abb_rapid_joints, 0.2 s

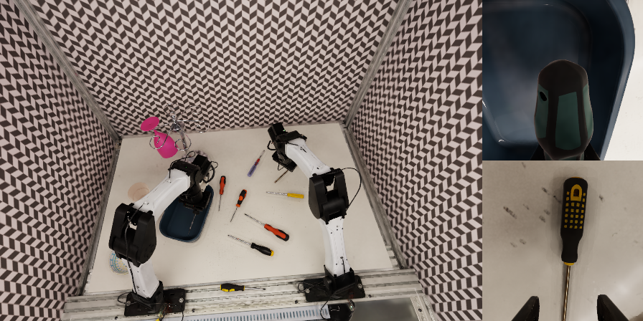R joints 15 130 112 -61 16 60, 479 -222 73, 25 -23 -94, -72 -70 -2, 45. L joints -26 108 85 -70 0 -8, 303 157 85, -6 2 -100, -31 -95 0, 25. Camera -93 -8 993, 55 -1 -84, -7 -100 -3
T_ROB_R: MoveAbsJ [15.5,129.6,111.6,-61.0,16.4,59.9], vmax, fine, tool0;
T_ROB_R: g_MoveTo 44.6;
T_ROB_L: MoveAbsJ [-26.2,108.1,84.6,-69.7,0.2,-8.0], vmax, fine, tool0;
T_ROB_L: g_MoveTo 25.2;

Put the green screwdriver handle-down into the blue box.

T_ROB_R: MoveAbsJ [14.2,132.6,116.1,-64.4,17.5,62.6], vmax, fine, tool0;
T_ROB_R: g_MoveTo 43.4;
T_ROB_L: MoveAbsJ [-24.4,104.7,82.8,-68.7,0.0,-6.7], vmax, fine, tool0;
T_ROB_L: g_MoveTo 0.0;
